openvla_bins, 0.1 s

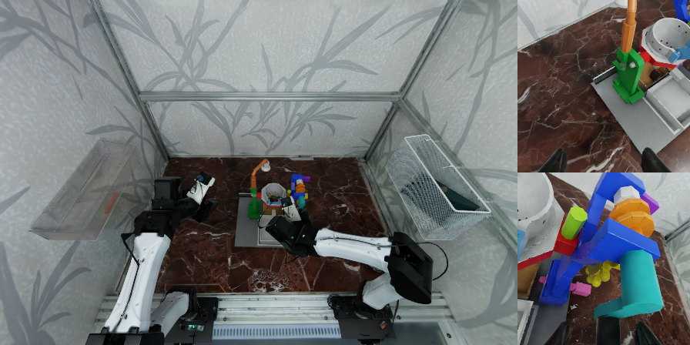R 159 158 825, 27 -39 88, 86 -32 -40, 50. L -170 96 734, 43 -9 90, 82 46 -34, 54. Camera 894, 0 -64 -77

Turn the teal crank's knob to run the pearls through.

128 128 128 128 128 128 137 126 130 123 130 131 128 149
